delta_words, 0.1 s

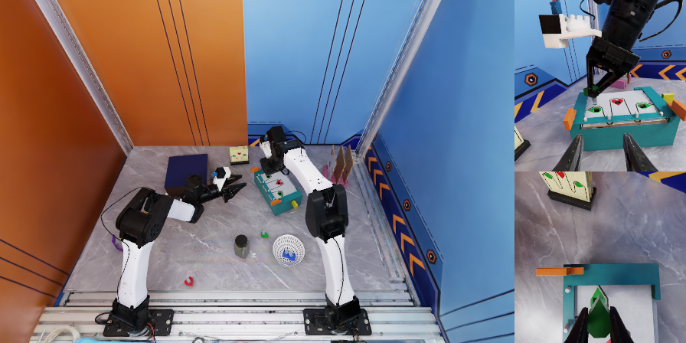R 50 749 662, -21 87 44, 90 0 44, 19. L -65 745 590, 91 -2 42, 42 9 -90, 37. Camera 879, 0 76 65, 100 0 0

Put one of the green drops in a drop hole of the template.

R down 2 near 1 tipaway 1 tipleft 1 close 12 L down 1 tipaway 0 open 1
